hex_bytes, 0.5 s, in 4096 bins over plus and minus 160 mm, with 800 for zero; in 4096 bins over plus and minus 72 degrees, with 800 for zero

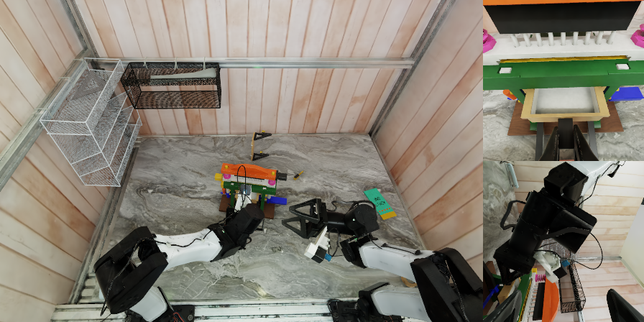R 139 663 337, -99 -10 9, 10 -99 -3, 85. L 16 777 438, 14 50 86, 99 1 -17, 14. Camera 887, 0 78 63, 100 0 0

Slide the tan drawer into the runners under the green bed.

8008008008008008001628677EC8BB80E7F87F7FFF
